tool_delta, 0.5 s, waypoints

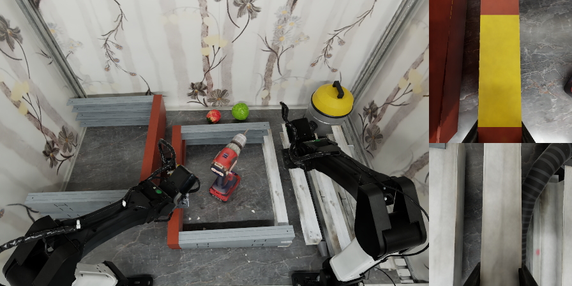R 277 778 475, 15 88 45, 98 -20 6, 34. L -136 789 348, -3 86 50, 100 1 6, 32. Camera 876, -1 82 57, 100 1 0

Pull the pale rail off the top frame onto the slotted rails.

R513504482499505502466 L498504502499498503468
